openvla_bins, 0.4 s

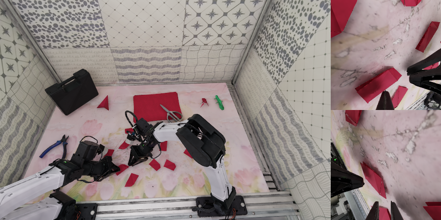R -157 251 782, -62 74 26, 56 19 81, 16. L -219 271 760, 59 31 75, 72 -62 -31, 0. Camera 794, 0 -62 -79

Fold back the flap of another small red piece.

126 134 131 128 134 134 43 128 127 130 128 128 128 0
